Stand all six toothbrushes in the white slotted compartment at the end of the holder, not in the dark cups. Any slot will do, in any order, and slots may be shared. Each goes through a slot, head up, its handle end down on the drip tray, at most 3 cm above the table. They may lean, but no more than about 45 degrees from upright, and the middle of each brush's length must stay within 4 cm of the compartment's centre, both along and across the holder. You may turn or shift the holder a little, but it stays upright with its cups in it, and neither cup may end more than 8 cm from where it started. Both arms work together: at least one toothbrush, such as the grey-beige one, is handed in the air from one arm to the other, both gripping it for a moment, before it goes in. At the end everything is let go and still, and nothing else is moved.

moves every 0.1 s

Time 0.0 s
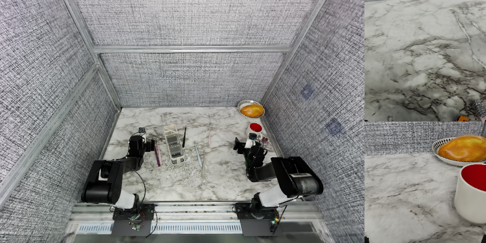C550 R593687376510523597599501490092 L440693380497550587600508499092

R499506497493501500491
R499512494486503500491
R494511484480505500486
R489508478476507501491
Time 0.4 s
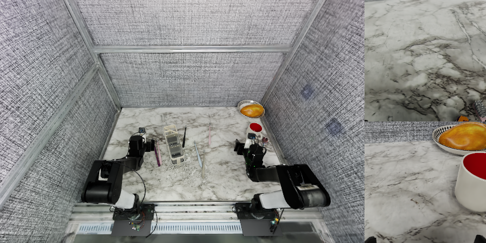C550 R591688373510533594599499489078 L440693380497550587600508499092

R482506471474507501487
R481507466471508501491
R488513469474508500495
R487511469475508500490
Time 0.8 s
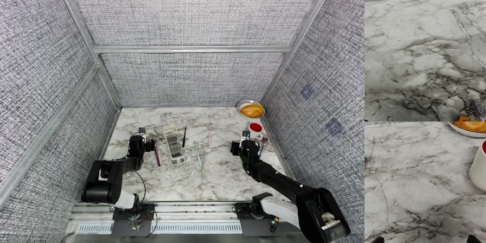C550 R582685367510550586599500489065 L440693380497550587600508499092

R484507469476508500491
R483500474481506501495
R481497475482506501491
R481504473479507500491
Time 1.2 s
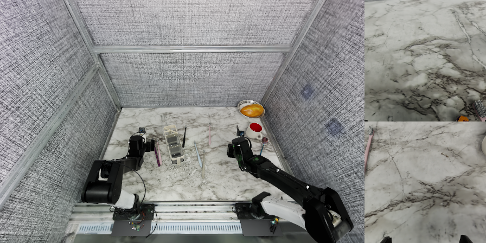C550 R573685361509566574599500488053 L440693380497550587600508499092

R483506476481506499494
R480505476480505500490
R479503474480505501491
R477499476482504502495
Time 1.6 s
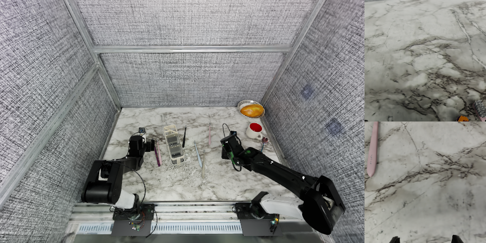C550 R563686355508579560599499488041 L440693380497550587600508499092

R473500475481503503500
R472502472479503503500
R476503475481503502500
R474504474480503502500
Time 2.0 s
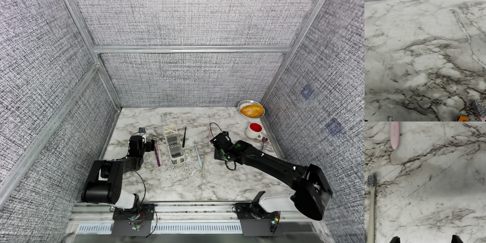C550 R553686350505589546599501488041 L440693380497550587600508499092

R473506472479503502500
R476505476482502501500
R473507476481502502500
R471509476480501502500
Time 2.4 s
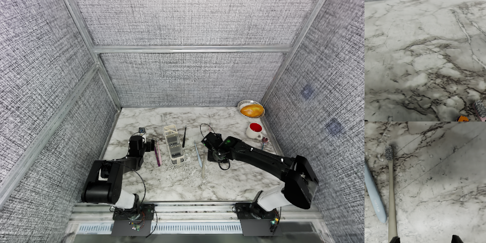C550 R543689345502595530599502487041 L440693380497550587600508499092

R476507480483501501500
R475514479482500501500
R477519477480500501500
R482515482484501500500
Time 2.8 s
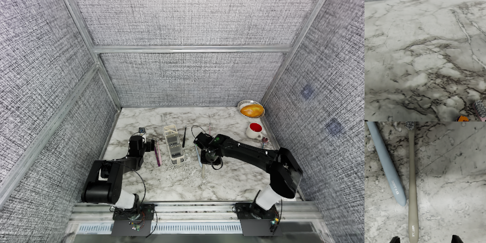C550 R535693341499599516599503488041 L440693380497550587600508499092

R485520488485502501500
R488522494487503502500
R493526493489502500500
R497526491492500499500
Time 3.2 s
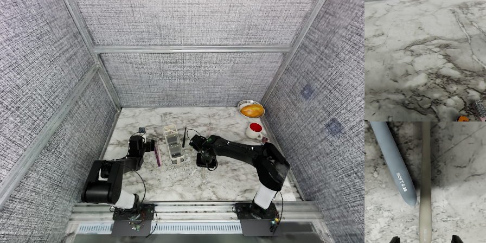C550 R530703338498600501599502487041 L440693380497550587600508499092

R502521490496500498500
R505519488497500497500
R505514491497500496500
R504513493497500497500
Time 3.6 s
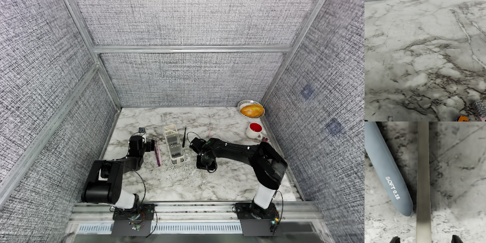C550 R530707337498600500599502487041 L440693380497550587600508499092

R504512494498500497500
R505513493497500497500
R505513493497500496500
R504509496498501497500
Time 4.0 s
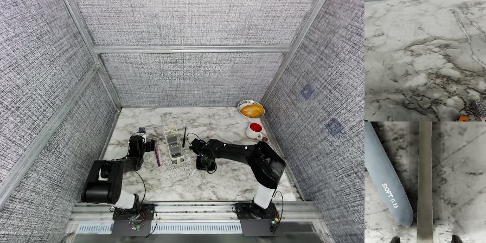C550 R530710337498600500599502487041 L440693380497550587600508499092

R504506499499501497500
R504503500
R505502499499501497500
R505502498499501497500
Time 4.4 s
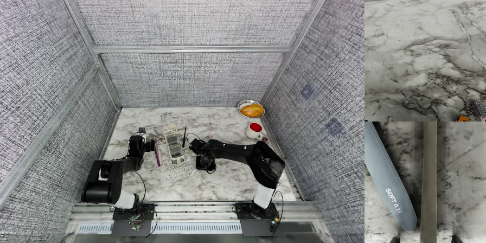C550 R529710337497600500599503487041 L440693380497550587600508499092

R505502498499501497500
R506502497499501497500
R507502497499501496500
R507502497498501496500
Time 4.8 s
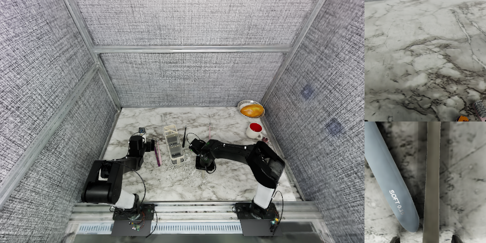C550 R529710338496600501599504487041 L440693380497550587600508499092

R507502497498501496500
R507502497499500496500
R505501498
R503500500
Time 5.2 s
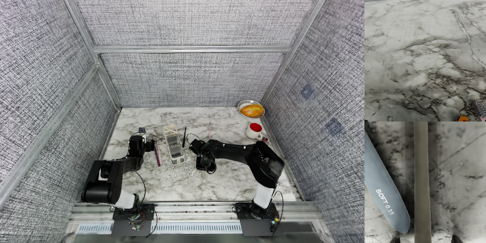C550 R530711337499600500599501486041 L440693380497550587600508499092

hold
hold
hold
hold
hold
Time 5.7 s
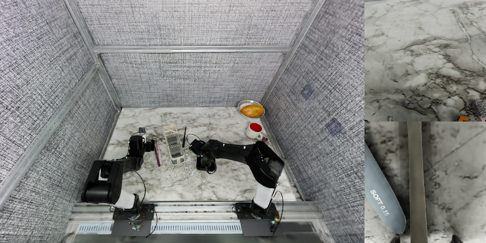C550 R531711337500600500599500486041 L440693380497550587600508499092

R499500500500500501460
R499500500500500501460
R499500500500500501482
R499500500500500501488
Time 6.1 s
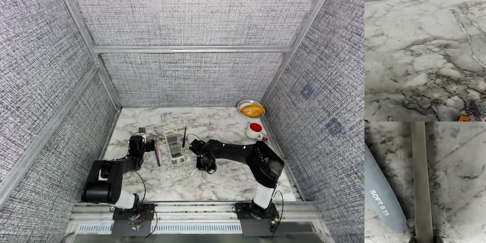C550 R531711337500600500599500486013 L440693380497550587600508499092

R499500500500500501488
R499500500500500501488
R498490501
R498480503501499501490
R496471505505495502490
R494464508510491504490
R496462508515486505490
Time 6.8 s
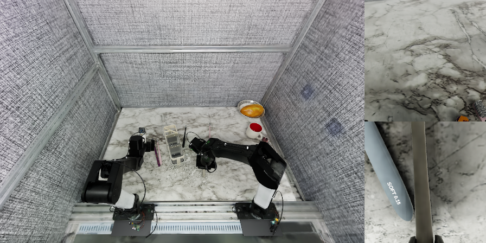C550 R530706338499600503599502490013 L440693380497550587600508499092

R496462509519482506490
R494462512521479507490 L500495499499500500492
R493462515521479507490 L501490498497500500492
R489461522522479508490 L507480494495503498486
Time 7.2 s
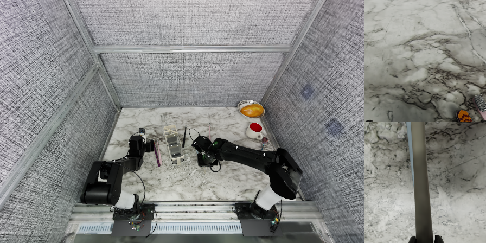C550 R528695340490598519599509508013 L439693379497552585600509498083

R487459526523480508490 L514468494495505496491
R487463526522482508490 L515459492497508492487
R488467525520483507490 L517458489496510488491
R488470523518485507490 L516464486495511485495
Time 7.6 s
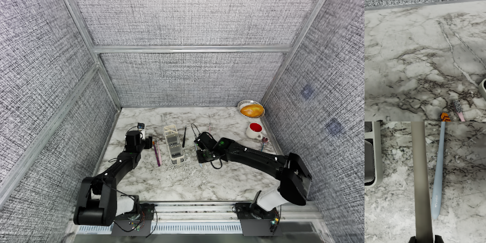C550 R524686346478592532595513528013 L443680377506552585600503491068

R489471522517486507490 L517464486495510485491
R487471521517487508490 L519463486496510485491
R485470520517486509490 L521459486497510485495
R487474516513489509490 L516468489498508488500
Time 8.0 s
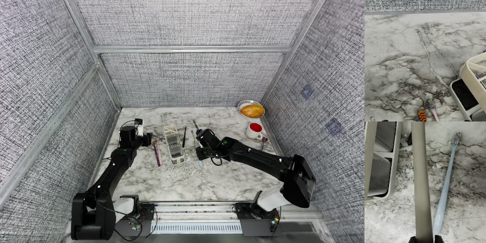C550 R522681350470587540591513540013 L448668374520552583598490483060

R487474516513489509490 L519468489499508489491
R487474516513489509490 L523469488499509489491
R486472518515488509490 L528461487500510488494
R487473516513490509490 L525462490502508489500
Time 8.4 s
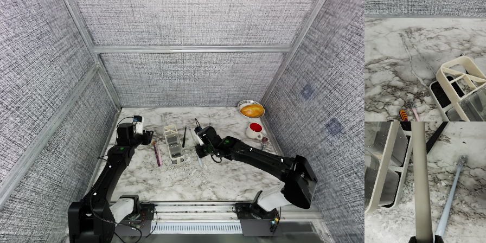C550 R519678354463582544586513549013 L453660371531550581595481476051

R486473517514489509490 L528461489503508489491
R485474518514489509490 L529462488502508488491
R484474520515487509490 L531458487502509487495
R487477516513490508490 L523464491502507489500
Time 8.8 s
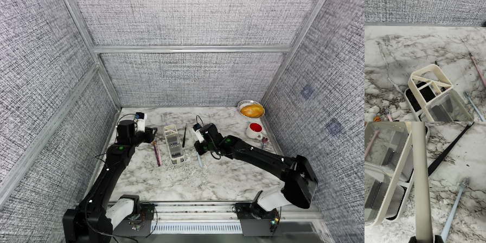C550 R517674358455576548581512557013 L461651369541546579591472469043

R485481517513489507490 L525466492503507489491
R484484518513489507490 L530468492502509489491
R482485521513488507490 L536465492503510489495
R480482524514487508490 L541465497503511488500
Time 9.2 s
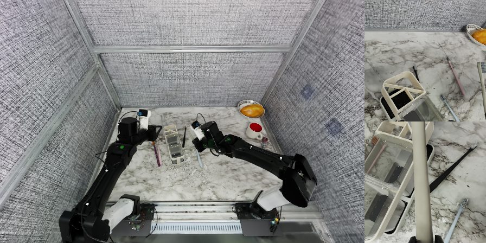C550 R514672363449570550576509565013 L470644367552541575585464461035

R479477524516487509490 L542472502503510488500
R479471523516487510490 L540479506502509489500
R480469519515489510490 L531481507502507490500
R481469517515490510490 L525479509504506491500
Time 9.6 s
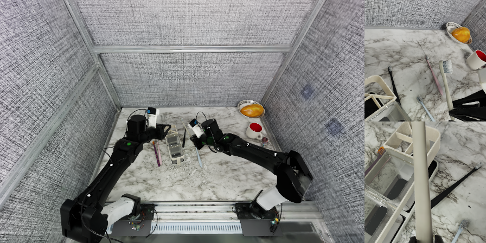C550 R511671367442564550569506572013 L481644367561539569578456455035

R481468517514491509490 L521477509505505491500
R483468516513492509490 L520479509506505492500
R485469516512493508490 L518481508505505493500
R487471514511494508490 L516481507505504493500
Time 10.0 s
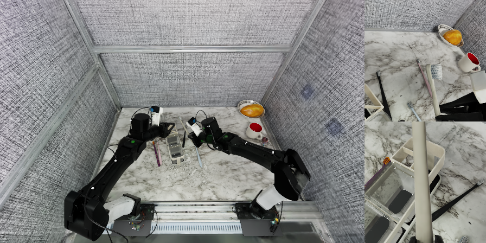C550 R508668369437559550565504576013 L486643370565536567574453453035

R487472513511494508490 L514481506505504494500
R489475509510495507490 L511483505505503495500
R490477507509495506490 L508486505504502495500
R491479505508496506490 L506489505504502496500
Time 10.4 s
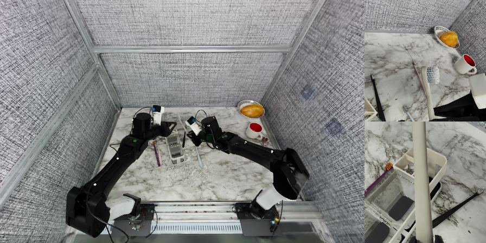C550 R506667370435557551562502578013 L487643371567534566572451452035

R492480505507496505490 L506490504503502496500
R493481505507497505490 L505491503503502497500
R493482505506497505490 L504491502503502497500
R493482505506497505490 L504491502503502498500
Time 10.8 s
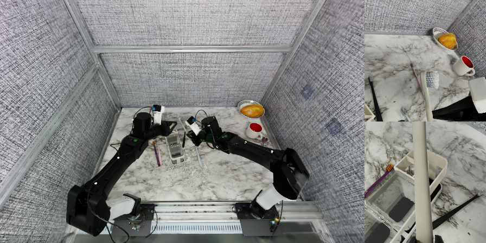C550 R506667370434556551562501579013 L488643371568532566572450451035

R494482505506497505490 L503492501503501498500
R495484505505498504490 L503492501502501498500
R496486504504499503490 L503493501
R498490503503500502490 L503494501
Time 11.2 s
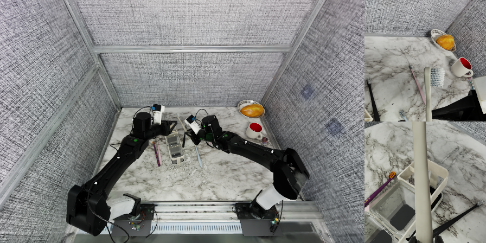C550 R504663371431551551560500580013 L488642372568531566571450450035

R499495502 L502495501
L501496500
L501496500
L500496500
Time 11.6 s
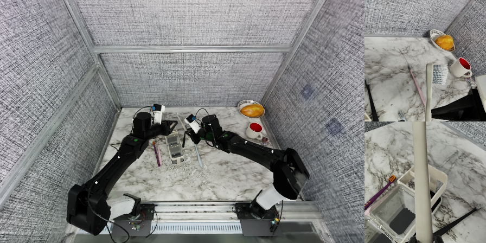C550 R504662372431550552560500580013 L489641372569530566570450450035

L500496500
L500498500
hold
hold
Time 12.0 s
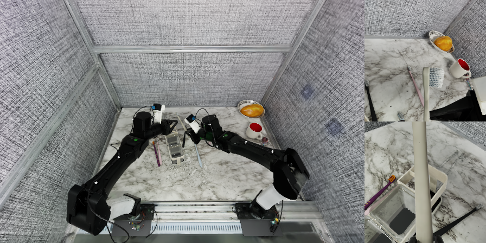C550 R504662372431550552560500580013 L489641372569530566570450449035

hold
L504498507501499500500
L509495514503499499500
L517498521503498499494
L521503525502498500494
L518507521501498500490
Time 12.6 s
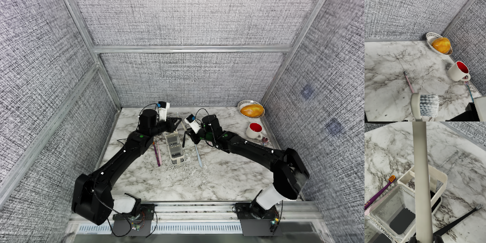C550 R504662372431550552560500580013 L496641377570529565569450448028

L513507516500498501493
L505503510501498500474
L501499507501498500477
L500497504501499500492
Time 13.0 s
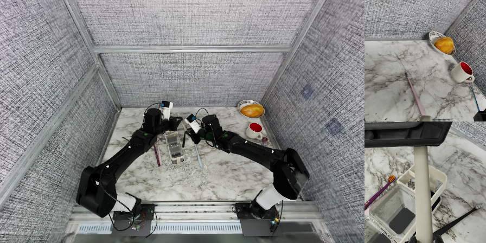C550 R504662372431550552560500580013 L498644379569530566570450449005

L500496502
L500496502
L500496502
L500496502
L500496502
R500501498 L500497501
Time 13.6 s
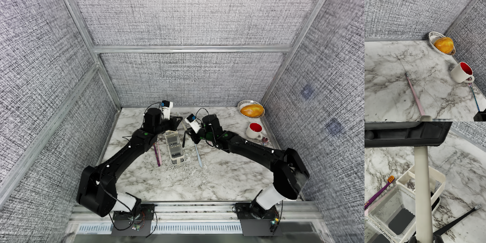C550 R504662372431550552560499580013 L498643380569530566570450449005

R500501498 L500497501
R500502498 L500498501
R501502499 L500498501
R501502499499500500514 L500498501
R501502499499500500514 L500498501
R500502498499500500512 L500498500
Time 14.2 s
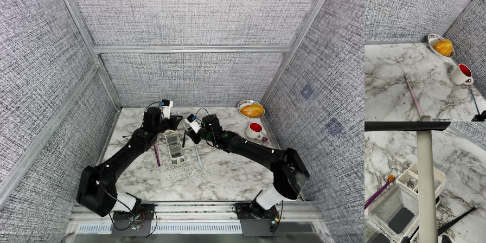C550 R505662372431551552560499580025 L498641380569528566570451448005

L499503500
L499507499
L499507499
R506499496 L499507499
R512497492499499500500 L499506498
R517487487502499504500 L495507499499500503496
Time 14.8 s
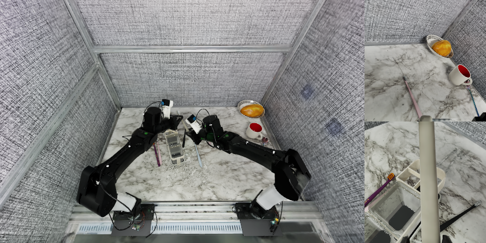C550 R506662371431551552560500580025 L498641380570528566569451447005

R519476485506499507500 L491506500499499506496
R519471485511499514500 L485500506503500508496
R518467487516500519500 L480493512506501511496
R517471487517500521500 L472485521511501512496
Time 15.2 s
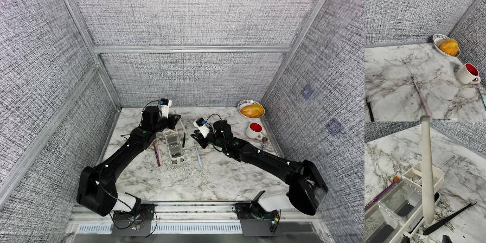C550 R513659364427540555560500580025 L494640383567530568573457447005

R516471488518500522500 L470484526513502513496
R510470493516500519500 L478493519509503511496
R510468494516500519500 L479499519509503511496
R510467493516501518500 L480500518509503510496
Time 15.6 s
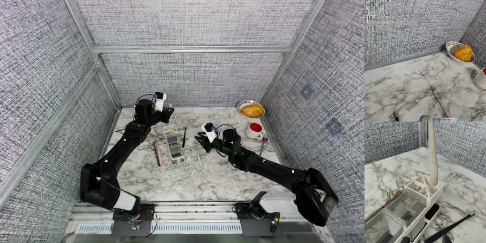C550 R517656361423524558560500580025 L487636390564528572577470444005

R512472492515501517500 L479498519510502509496
R510474493513501515500 L483502515508502508496
R508475496511501513500 L489505510507503506496
R506478497509500510500 L493507506505503505496
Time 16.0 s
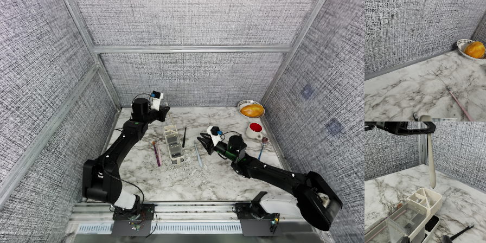C550 R520653358421508561561500579026 L480638395561528574579480442005

R506480498508500508500 L493509505504502504496
R506484498506501507500 L494512504502502504496
R505487498505501506500 L494515503501502504496
R505490498505501505500 L494517503500502503496
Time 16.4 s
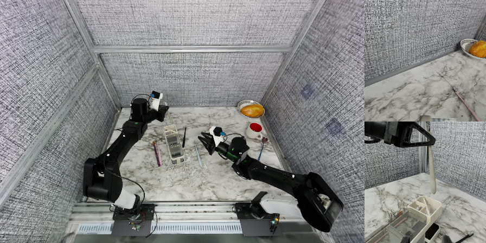C550 R521650357421502561561500579026 L479639397560527575580485441005

R504490499504501505500 L495515502500502503496
R503492499504501504500 L497510500501501503496
R502494500503501504500 L499504499503501503496
R501495500502500504500 L499504498503501502496
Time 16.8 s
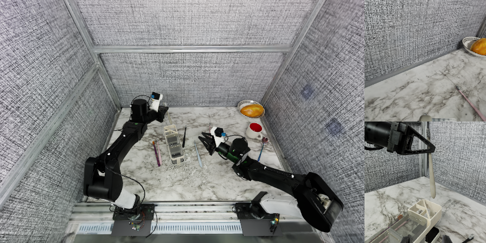C550 R522649356420499561561499580026 L478641397560527575580487441005

R501496501502500503500 L499503498
R501497501 L499503498
L499501498
L499502498
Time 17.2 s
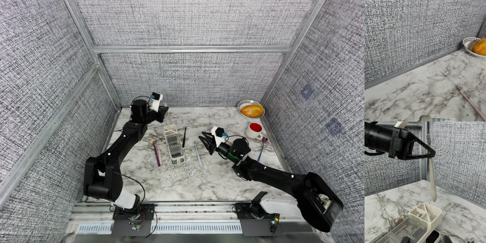C550 R522648356420497561561499580026 L478641397560526575580488441005

R501501502 L499503498
R501501502 L499502498
L499500498
L499499498
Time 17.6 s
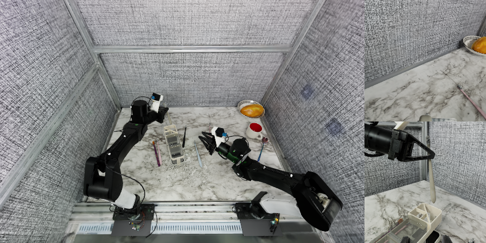C550 R522648356420496560561499580026 L478642397560527575579489440005

L499499499
L499498499
L499498499
L499498499
L499498499
hold
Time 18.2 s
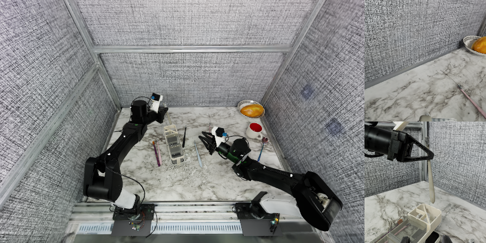C550 R522648356421496561561499580026 L478642397560527575579489440005

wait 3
L499506501
L498511501
L497519503
L497522505
